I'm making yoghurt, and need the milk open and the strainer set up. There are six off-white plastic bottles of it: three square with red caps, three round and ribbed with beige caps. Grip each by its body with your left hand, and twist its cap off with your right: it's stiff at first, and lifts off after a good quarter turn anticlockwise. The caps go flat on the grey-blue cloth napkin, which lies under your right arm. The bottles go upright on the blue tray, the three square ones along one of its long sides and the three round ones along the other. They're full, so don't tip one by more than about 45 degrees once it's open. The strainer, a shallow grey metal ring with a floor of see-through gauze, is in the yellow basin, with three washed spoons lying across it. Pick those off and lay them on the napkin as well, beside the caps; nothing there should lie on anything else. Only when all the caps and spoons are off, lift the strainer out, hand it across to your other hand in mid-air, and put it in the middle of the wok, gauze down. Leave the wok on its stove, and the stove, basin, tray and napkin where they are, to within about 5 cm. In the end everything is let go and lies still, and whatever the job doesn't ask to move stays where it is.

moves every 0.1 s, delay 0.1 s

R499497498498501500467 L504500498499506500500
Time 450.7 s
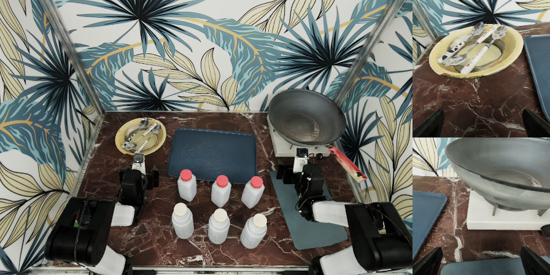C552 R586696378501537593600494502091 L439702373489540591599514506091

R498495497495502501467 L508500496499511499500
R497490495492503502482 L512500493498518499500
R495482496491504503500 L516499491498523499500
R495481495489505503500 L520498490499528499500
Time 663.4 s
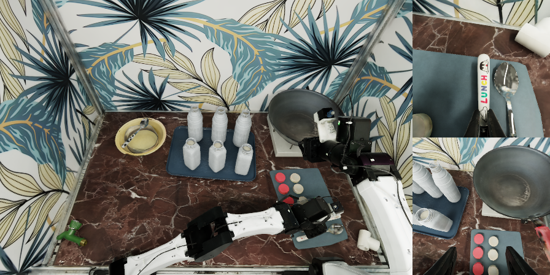C552 R584649365488568573599501516058 L607712325573565519525500403010

L504509501
L504509500
L502508500
L501506500
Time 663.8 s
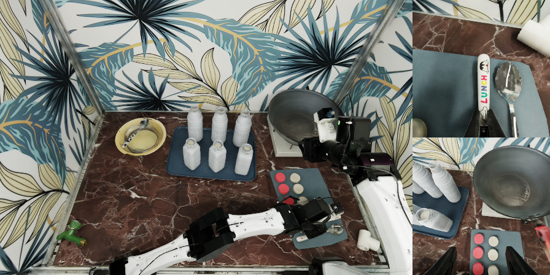C552 R584649365488568573599501516058 L608714325573565519525500403010

L500504499
hold
hold
L500501500499499501518
L500500500499499501518
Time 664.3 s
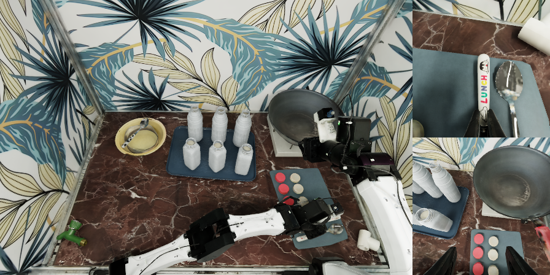C552 R584649365488568573599501516058 L608714325573565519525500403010

L495489499500499500515
L490480497500499499500
L479471499
L474450502501498495500
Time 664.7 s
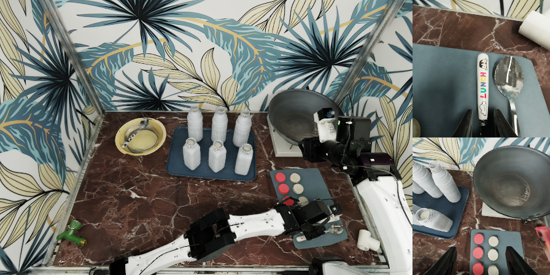C552 R584649365488568573599501516058 L606716324572567519525500403026

L467447507501496494500
L466446513502495492500
L465452516503494492500
L462460522503493493500
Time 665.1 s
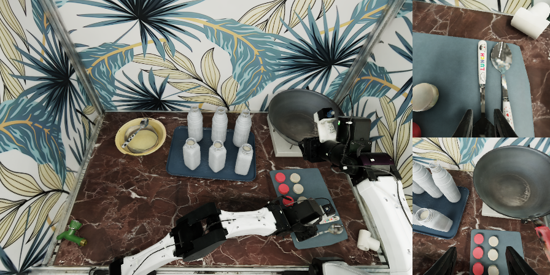C552 R584649365488568573599501516058 L596709322571568518525500403026

L459467524502492494500
L458469524502492494500
L458469522502493494500
L459468521502493493500
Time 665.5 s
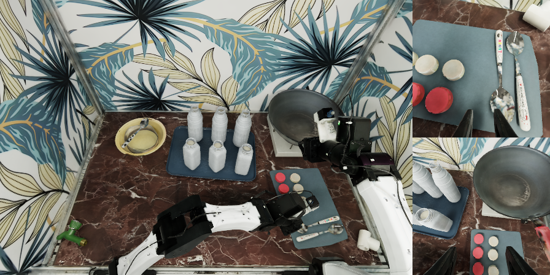C552 R584649365488568573599501516058 L582705327569569522531500405026

L458469520502493493500
L457471520502493494500
L456474519502493495500
L456476518502494495500
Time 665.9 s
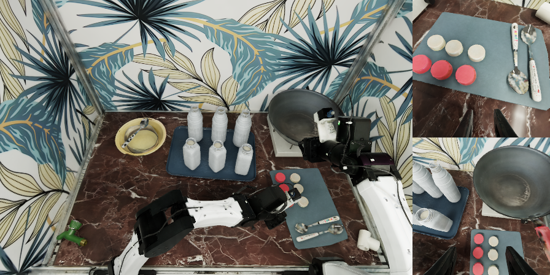C552 R584649365488568573599501516058 L569701331568568527537500407026

L455478517502494496500
L455480517502494496500
L455480516502494497500
L455482515502495497500
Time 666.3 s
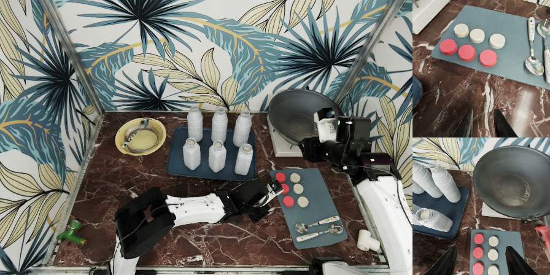C552 R584649365488568573599501516058 L555699337566568532544500410026

L455483514502496497500
L454485513502496497500
L454486513502497497500
L454486512502497498500
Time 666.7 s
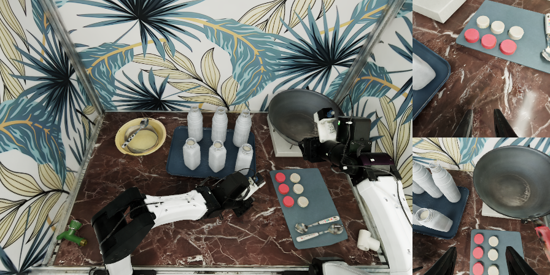C552 R584649365488568573599501516058 L541697341563568537550500414026

L455486512502497498500
L455488511501497498500
L453491509501498499500
L452493509500498500500
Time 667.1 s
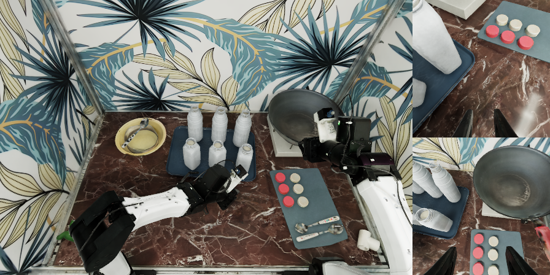C552 R584649365488568573599501516058 L526693348562566542556500417026

L453495507500498500500
L454495507500498500500
L454496506499498500500
L455497506499498500500
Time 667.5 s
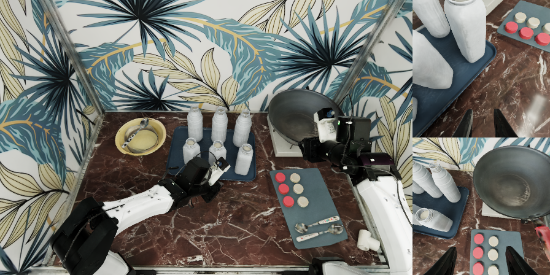C552 R584649365488568573599501516058 L513691353559566546561500421026

L455497506499499500500
L456498505499499500500
L456499505499499501500
L457499505499499501500
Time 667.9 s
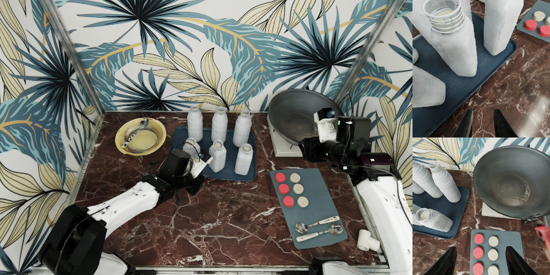C552 R584649365488568573599501516058 L499690359556566550566500425026

L458499504499499500500
L458500505499499500500
L460499505500500500500
L461498506500500500500
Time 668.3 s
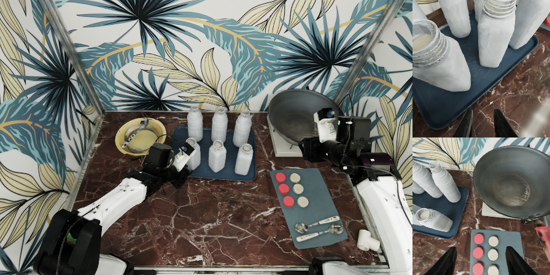C552 R584649365488568573599501516058 L485690365552567553571500430026

L463496508500500499500
L463494511500500499500
L465493514501500499500
L466496515500500499500
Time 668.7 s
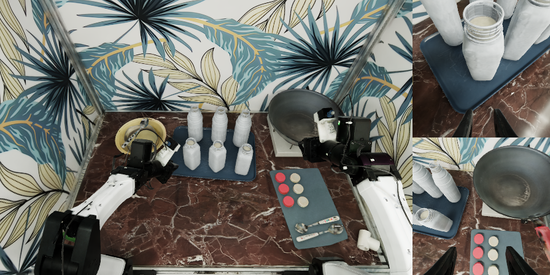C552 R584649365488568573599501516058 L471689370548568556575500434026

L466499514500499499500
L466499515500499499500
L467498516500499499500
L467497518500499498500
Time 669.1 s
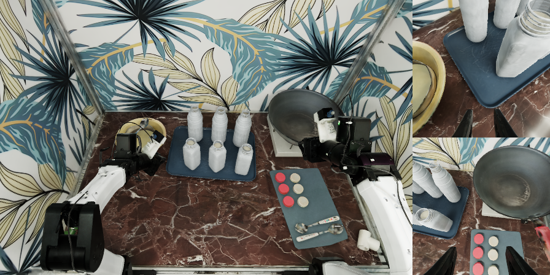C552 R584649365488568573599501516058 L459689377545568558579501439026

L468498519500499498500
L468499519500498498500
L468500518500498499500
L468499519500498499500
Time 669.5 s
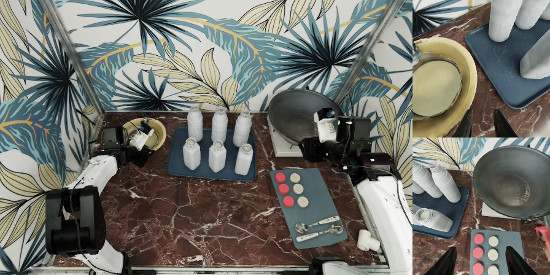C552 R584649365488568573599501516058 L447690386541568561582501443026

L468499520500498498500
L468500521500498498500
L469501520499497498500
L470501520499497498500
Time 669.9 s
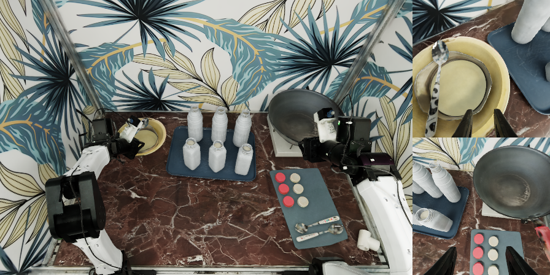C552 R584649365488568573599501516058 L435690395537568563585501448026

L480500511
L482500510500499498500
L485501508
L484501512499500498500
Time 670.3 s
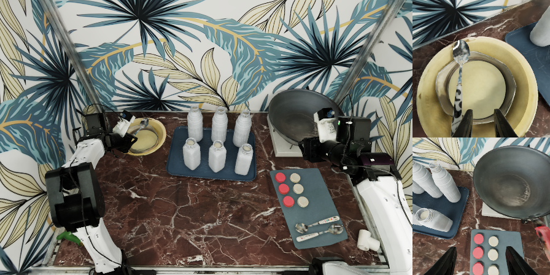C552 R584649365488568573599501516058 L428691401535568565588501452026

L487501507
L491503505499500498500
L495503503
L495503505
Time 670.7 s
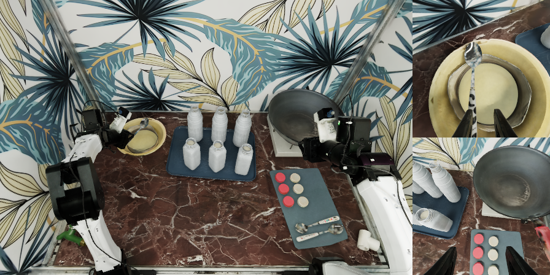C552 R584649365488568573599501516058 L424691406533568565588501453026

L495502505499500498500
L495501504
L495501503
L495502503499499498500
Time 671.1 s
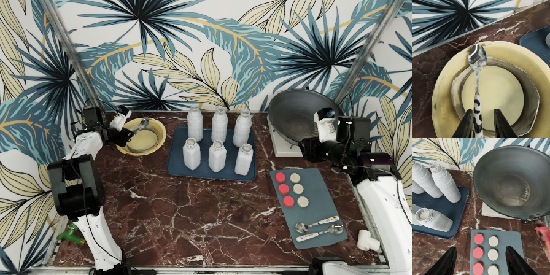C552 R584649365488568573599501516058 L423692409533568565588501453026

L495503502
L496503500
L496501498
L497500497
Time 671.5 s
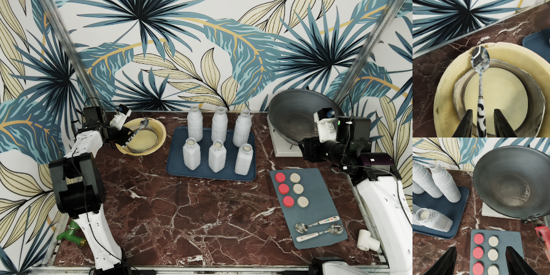C552 R584649365488568573599501516058 L422693411533568565588501453026

L497500496
L497500496
L497500496
L497500497
L498500497
L500499498
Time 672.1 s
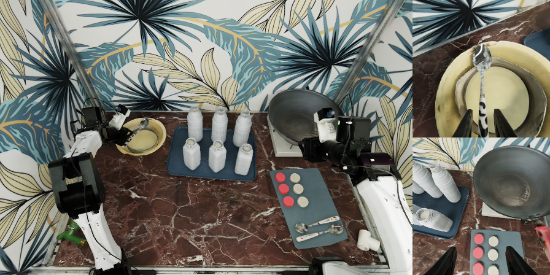C552 R584649365488568573599501516058 L421693410533568565589501454026

L502499498
L503499499
L502499499
hold
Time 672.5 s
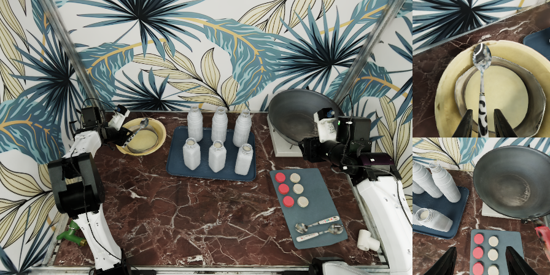C552 R584649365488568573599501516058 L421693410534568565589500454026

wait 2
L503505504
L505511508500499500500
L507518513
L507523516
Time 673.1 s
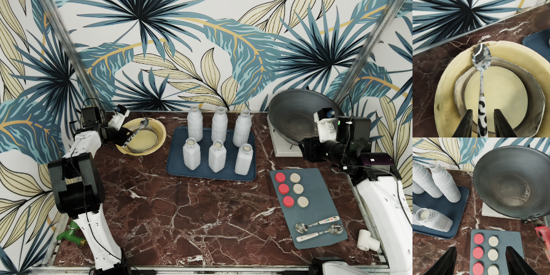C552 R584649365488568573599501516058 L421693410534568565589499455026

L507525517
L505516514
L502509514503498503500
L500505515504498503500
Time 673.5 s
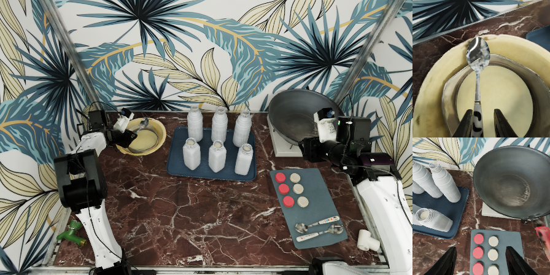C552 R584649365488568573599501516058 L424701412536569563589496454026

L499506515503498503500
L501511514502499503500
L501511513501499503500
L501509514502499503500
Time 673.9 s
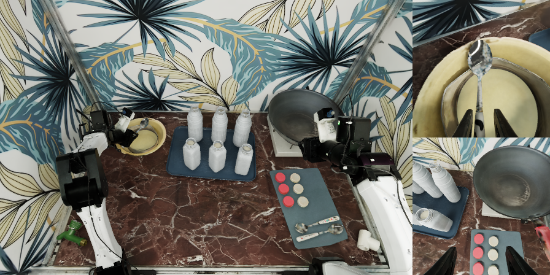C552 R584649365488568573599501516058 L424702414536568564589496455026

L500506514502499503500
L499504513502499504500
L499503510502498504500
L499502509502498503500
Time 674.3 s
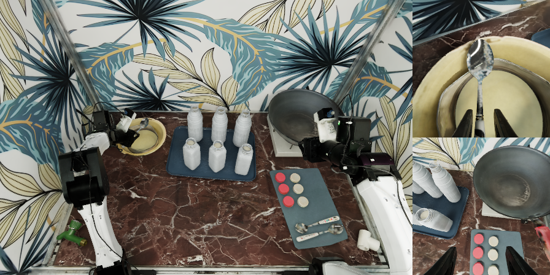C552 R584649365488568573599501516058 L425704416536568564589496455026

L499502508502499503500
L499503507502499503500
L499503507502499503500
L499503506501499503500
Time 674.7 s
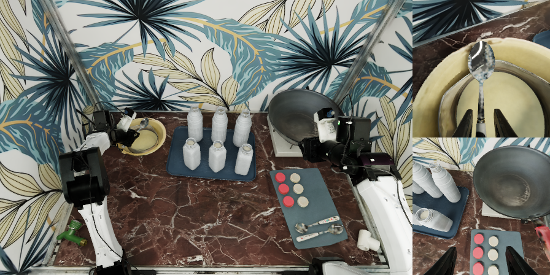C552 R584649365488568573599501516058 L425704417535568565589497455026

L499502504
L499500503
L498499502
L499498501
